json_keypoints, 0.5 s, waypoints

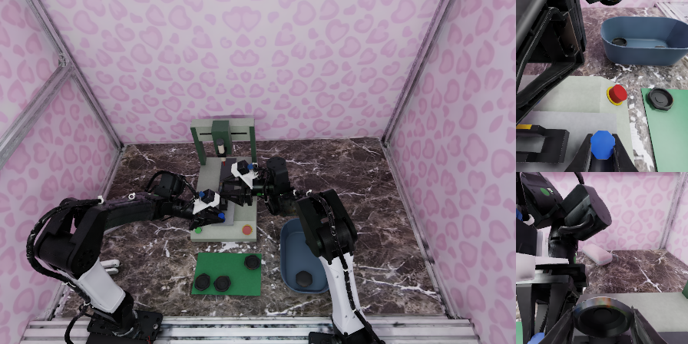R 387 79 153, -10 99 -5, 100 10 -2, 50. L 313 86 96, 11 -87 -48, -99 -13 0, 19. Camera -123 -116 898, 62 10 -78, 12 -99 -3
{"right": {"points": [398.7, -40.5, 159.5, 352.5, 75.4, 153.7, 421.7, 82.1, 152.3]}, "left": {"points": [299.9, 189.8, 153.9, 293.5, 83.1, 95.9, 332.2, 88.0, 95.7]}}

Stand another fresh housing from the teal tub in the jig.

{"right": {"points": [398.6, -40.9, 132.4, 358.0, 75.6, 126.4, 416.0, 81.2, 125.1]}, "left": {"points": [300.0, 189.8, 153.9, 296.4, 83.5, 95.8, 329.4, 87.7, 95.8]}}
